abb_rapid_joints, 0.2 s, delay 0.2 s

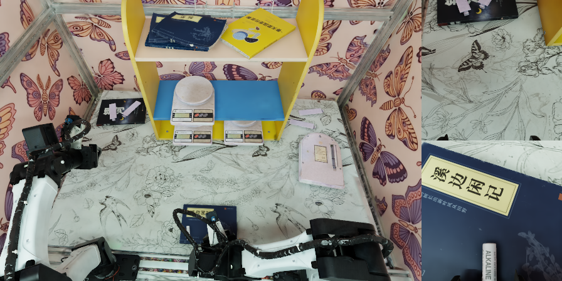R joints 90 91 37 -18 40 62, 105 -21 26, 64 25 -73, 36 -93 0, 36. L joints 21 60 53 -41 14 16, 289 374 200, 69 0 -72, 1 -100 0, 60. Camera -98 -27 848, 57 4 -82, 6 -100 -1
T_ROB_R: MoveAbsJ [90.2,90.9,37.2,-17.6,40.1,61.9], vmax, fine, tool0;
T_ROB_R: g_MoveTo 36.5;
T_ROB_L: MoveAbsJ [21.4,60.1,53.1,-41.3,14.0,16.0], vmax, fine, tool0;
T_ROB_L: g_MoveTo 59.7;

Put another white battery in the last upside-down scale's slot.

T_ROB_R: MoveAbsJ [90.2,91.0,37.2,-17.5,40.1,61.7], vmax, fine, tool0;
T_ROB_R: g_MoveTo 0.0;
T_ROB_L: MoveAbsJ [21.4,60.1,53.1,-41.3,13.9,16.0], vmax, fine, tool0;
T_ROB_L: g_MoveTo 60.4;
